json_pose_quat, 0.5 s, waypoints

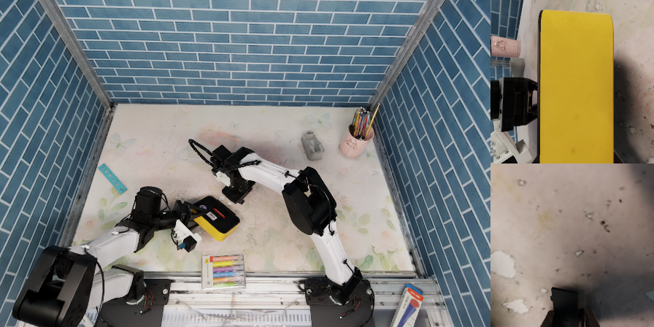R 309 0 13, 0 0 -100, 75 -66 0, 20. L 216 121 63, 28 -83 -48, -44 34 -83, 41. Camera -98 -5 909, 52 -2 -85, 0 -100 2
{"right": {"position": [0.309, 0.000, 0.013], "rotation": [0.001, -0.911, -0.412, -0.001], "gripper": 0.020}, "left": {"position": [0.216, 0.121, 0.063], "rotation": [0.004, -0.269, 0.818, -0.509], "gripper": 0.041}}

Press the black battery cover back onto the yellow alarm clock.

{"right": {"position": [0.292, 0.013, 0.061], "rotation": [0.141, -0.899, -0.410, 0.071], "gripper": 0.018}, "left": {"gripper": 0.000}}
